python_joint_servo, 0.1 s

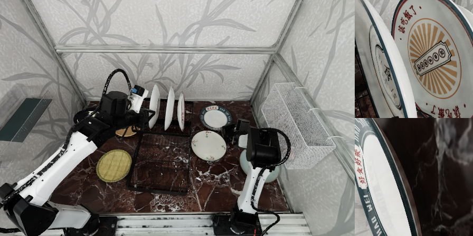R joints -11 122 59 24 -25 70, 502 -333 18, 77 28 -58, -54 -21 -82, 5. L joints -31 80 82 -30 10 -8, 352 56 345, 66 -59 -47, -57 -79 20, 22. Camera -114 -41 887, 63 -2 -78, -1 -100 1
right.servo_j([-0.200, 2.133, 1.022, 0.420, -0.441, 1.216])
right.gripper.move(0.005)
left.servo_j([-0.535, 1.404, 1.434, -0.526, 0.172, -0.147])
left.gripper.move(0.022)

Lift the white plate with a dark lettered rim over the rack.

right.servo_j([-0.197, 2.131, 1.018, 0.413, -0.431, 1.224])
right.gripper.move(0.000)
left.servo_j([-0.534, 1.400, 1.423, -0.538, 0.179, -0.152])
left.gripper.move(0.024)
